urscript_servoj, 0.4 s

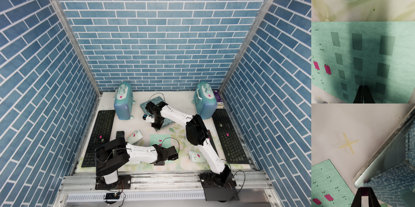R joints 45 140 124 -71 0 -22, 344 38 44, 4 3 -100, 92 -40 2, 11. L joints -72 98 50 -32 -22 20, 153 34 15, 40 -3 -91, -91 1 -41, 0. Camera -129 64 884, 64 -1 -77, -2 -100 0
servoj([0.7918, 2.4431, 2.1651, -1.2467, 0.0068, -0.3842]) # right
rq_move(226) # right
servoj([-1.2548, 1.7181, 0.8694, -0.5519, -0.3786, 0.3544]) # left
rq_move(255) # left

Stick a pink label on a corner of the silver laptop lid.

servoj([0.7860, 2.4362, 2.1644, -1.2262, 0.0082, -0.3516]) # right
rq_move(255) # right
servoj([-1.2546, 1.7352, 0.8701, -0.5515, -0.3590, 0.3511]) # left
